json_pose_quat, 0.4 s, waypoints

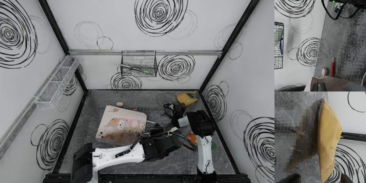R 530 -331 32, 79 -55 -27, 22 -15 96, 52. L 243 -52 256, 91 -12 -39, -41 -20 -89, 4. Camera -75 64 892, 67 0 -74, 0 -100 1
{"right": {"position": [0.530, -0.331, 0.032], "rotation": [0.537, 0.706, 0.369, 0.277], "gripper": 0.052}, "left": {"position": [0.243, -0.052, 0.256], "rotation": [0.309, -0.625, 0.553, -0.456], "gripper": 0.004}}

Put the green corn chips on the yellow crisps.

{"right": {"position": [0.527, -0.328, 0.039], "rotation": [0.535, 0.705, 0.374, 0.279]}, "left": {"position": [0.243, -0.053, 0.251], "rotation": [0.308, -0.623, 0.562, -0.447], "gripper": 0.000}}
